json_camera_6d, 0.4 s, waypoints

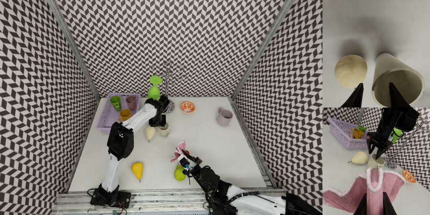R 109 240 724, -52 -55 65, 70 -71 -4, 18. L -19 118 906, 5 52 85, 100 -3 -4, 42. Camera 879, 1 -63 -77
{"right": {"position": [0.109, 0.240, 0.724], "rotation": [-0.487, -0.436, -0.757, 0.702, -0.710, -0.042], "gripper": 0.018}, "left": {"position": [-0.019, 0.118, 0.906], "rotation": [-0.006, -0.851, 0.525, 0.999, -0.029, -0.035], "gripper": 0.042}}

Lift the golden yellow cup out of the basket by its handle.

{"right": {"position": [0.110, 0.240, 0.723], "rotation": [-0.482, -0.437, -0.759, 0.707, -0.706, -0.042], "gripper": 0.000}, "left": {"position": [-0.108, 0.085, 0.867], "rotation": [0.197, -0.875, 0.442, 0.977, 0.135, -0.168], "gripper": 0.042}}
